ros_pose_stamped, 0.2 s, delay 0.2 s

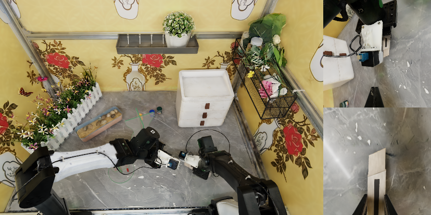R 210 -255 27, 24 13 -96, 88 -45 16, 25. L 220 -113 153, 22 -70 -68, -72 35 -60, 0. Camera -138 -71 894, 64 -2 -76, -2 -100 1
right_pose: {position: {x: 0.2095, y: -0.2551, z: 0.0273}, orientation: {x: 0.839, y: 0.526, z: 0.138, w: 0.010}}
right_gripper: {position: 0.0251}
left_pose: {position: {x: 0.2196, y: -0.1132, z: 0.1534}, orientation: {x: 0.413, y: -0.818, z: 0.395, w: 0.062}}
left_gripper: {position: 0.0000}

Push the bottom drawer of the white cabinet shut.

right_pose: {position: {x: 0.1949, y: -0.2594, z: 0.0202}, orientation: {x: 0.845, y: 0.522, z: 0.117, w: 0.002}}
right_gripper: {position: 0.0000}
left_pose: {position: {x: 0.1965, y: -0.1080, z: 0.1501}, orientation: {x: 0.331, y: -0.866, z: 0.374, w: 0.026}}
